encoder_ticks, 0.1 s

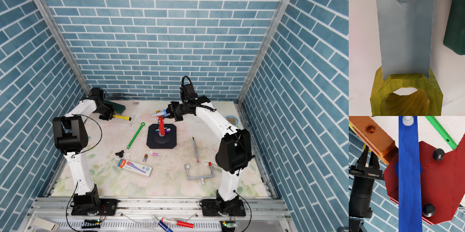R joints 24 106 97 -44 -40 97, 384 -17 242, 17 78 -60, -80 -24 -54, 13. L joints 7 123 102 -45 12 -71, 511 326 89, 41 -17 -90, 87 -22 44, 14. Camera -151 -63 861, 65 -1 -76, 0 -100 1
2318,3249,3155,1550,1588,3156,13,2124,3452,3203,1539,2186,1237,14

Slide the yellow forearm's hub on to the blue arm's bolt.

2318,3249,3155,1550,1588,3156,0,2101,3369,3123,1683,2258,1317,0
